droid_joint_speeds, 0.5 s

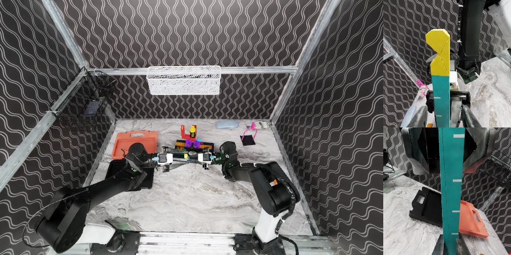R joints 23 104 45 60 -68 -27, 309 -9 204, -1 100 1, 89 1 46, 13. L joints -28 82 41 47 59 24, 265 7 283, 7 -100 3, -88 -8 -47, 41. Camera -82 -44 870, 66 4 -75, 3 -100 -3

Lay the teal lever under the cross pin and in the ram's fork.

[0.00, 0.00, 0.00, 0.00, 0.00, -0.01, 0.99, 0.00, 0.00, 0.00, 0.00, -0.01, 0.00, 1.00]
